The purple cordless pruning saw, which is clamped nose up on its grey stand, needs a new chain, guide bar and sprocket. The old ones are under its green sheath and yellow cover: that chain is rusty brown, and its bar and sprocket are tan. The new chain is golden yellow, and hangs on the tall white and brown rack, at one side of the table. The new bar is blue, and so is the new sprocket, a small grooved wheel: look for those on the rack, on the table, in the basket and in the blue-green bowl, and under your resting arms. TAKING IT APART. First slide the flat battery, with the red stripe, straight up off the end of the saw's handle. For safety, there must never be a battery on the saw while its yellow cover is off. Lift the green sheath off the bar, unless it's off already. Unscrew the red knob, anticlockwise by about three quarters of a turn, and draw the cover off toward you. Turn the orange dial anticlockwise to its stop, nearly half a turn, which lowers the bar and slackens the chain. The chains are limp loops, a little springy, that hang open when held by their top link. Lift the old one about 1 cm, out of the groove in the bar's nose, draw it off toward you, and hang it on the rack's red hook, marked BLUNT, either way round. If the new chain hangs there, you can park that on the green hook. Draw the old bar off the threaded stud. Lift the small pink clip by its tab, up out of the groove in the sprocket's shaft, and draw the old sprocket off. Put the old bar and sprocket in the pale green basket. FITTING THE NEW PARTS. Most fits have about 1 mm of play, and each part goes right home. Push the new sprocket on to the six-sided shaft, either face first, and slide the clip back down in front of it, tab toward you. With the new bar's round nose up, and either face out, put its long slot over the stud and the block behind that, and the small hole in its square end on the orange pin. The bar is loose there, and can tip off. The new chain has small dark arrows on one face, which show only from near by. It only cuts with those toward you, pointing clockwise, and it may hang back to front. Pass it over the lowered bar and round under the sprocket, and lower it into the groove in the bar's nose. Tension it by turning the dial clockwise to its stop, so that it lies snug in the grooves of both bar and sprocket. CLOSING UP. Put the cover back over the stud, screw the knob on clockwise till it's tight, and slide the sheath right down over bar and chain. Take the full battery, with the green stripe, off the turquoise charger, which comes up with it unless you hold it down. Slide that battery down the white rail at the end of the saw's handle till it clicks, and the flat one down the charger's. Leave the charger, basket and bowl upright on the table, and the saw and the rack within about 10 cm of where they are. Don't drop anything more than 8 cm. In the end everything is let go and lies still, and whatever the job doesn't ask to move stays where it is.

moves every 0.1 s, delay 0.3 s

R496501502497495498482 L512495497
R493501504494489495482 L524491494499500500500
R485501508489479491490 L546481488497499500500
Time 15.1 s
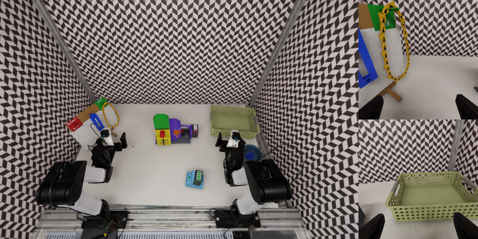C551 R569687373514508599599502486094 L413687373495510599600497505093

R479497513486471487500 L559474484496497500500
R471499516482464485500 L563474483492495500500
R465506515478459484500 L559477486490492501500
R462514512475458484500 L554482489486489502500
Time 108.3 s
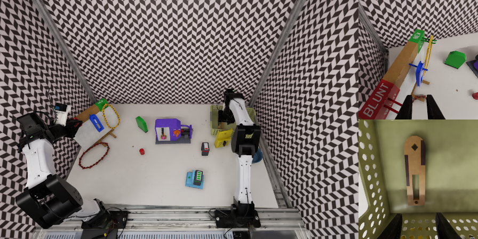C551 R571705405503599513599498488047 L381652368518548586598501479018

L498503501
L498502500
L498502500
L498502500
L498502500
L498502500
L499502500
L498502500
L499502500
L503506493495500503506
L507510486491500507506
L515522477484502512500
L522531469479503516500
L520540467477505516500
L513551468476506514500
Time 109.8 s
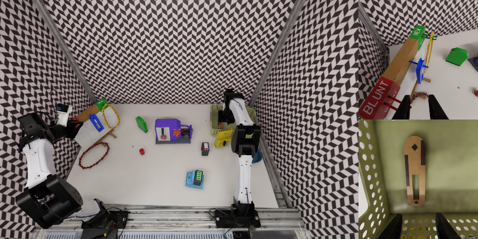C551 R571704405503599513599498488047 L381655367517553583598504478023

L503558471477507511500
L500561473478508509500
L497561474479510508500
L496559475481511507500
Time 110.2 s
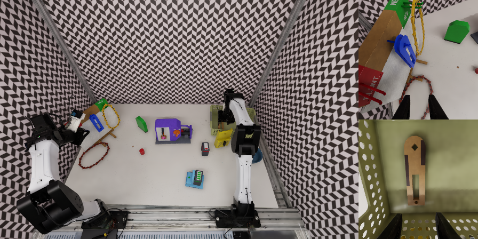C551 R571704405503599513599498488047 L387665360512569571595514471023

L494556473482511506500
L493554472483512505500
L490552470484512505500
L489551469484512505500
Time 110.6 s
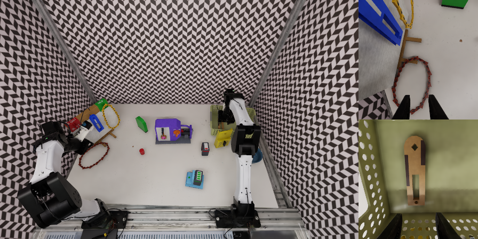C551 R571704405503599513599498488047 L387682355512582555590514459023

L493548476487510504500
L496544483490509504500
L498529490494506502500
L498515494497503502500
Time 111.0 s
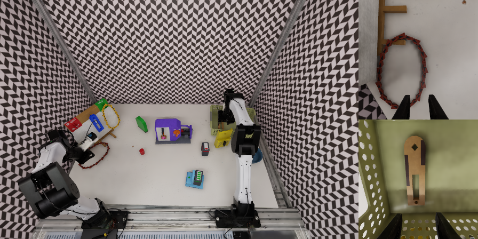C551 R571704405503599513599498488047 L384697348514590542585511449023

L499504497
L501502495
L503502493497500498500
L504502493497500498500
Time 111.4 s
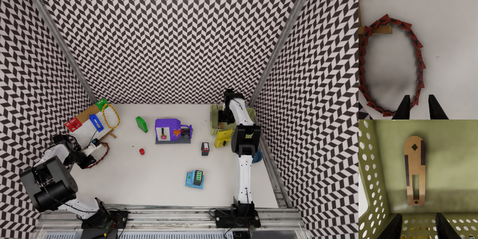C551 R571704405503599513599498488047 L383707345513593534580510441023

L503501494497500498500
L503501494498500498500
L502501495
L502501496
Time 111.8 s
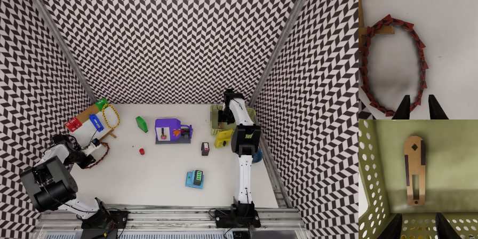C551 R571704405503599513599498488047 L382707345513593535580511441023

L501500498
hold
hold
hold
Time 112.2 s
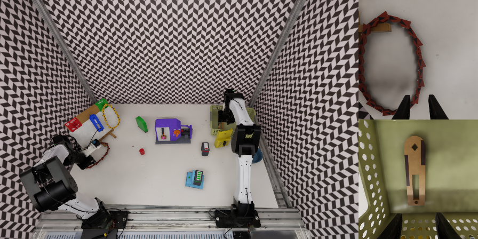C551 R571704405503599513599498488047 L383708344513593533580510441023

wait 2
L503506505500501499500
L505512509500502499500
L507517512499503499500
L507518513500503499500
L506514513
